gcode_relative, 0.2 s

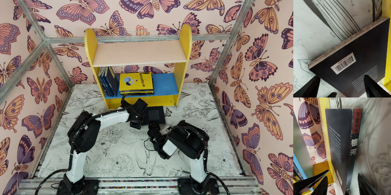R 339 -82 30, 91 16 -39, -39 -4 -92, 48. L 376 -6 36, 38 -17 -91, 85 -33 41, 74. Camera -130 -55 882, 64 0 -77, -1 -100 -1

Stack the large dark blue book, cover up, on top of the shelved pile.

T1 G91 G1 X0.4 Y0.5 Z0.0 A0.0 B0.0 C0.0 S48.1
T2 G91 G1 X-1.2 Y0.0 Z1.2 A-0.3 B0.0 C-0.4 S74.7
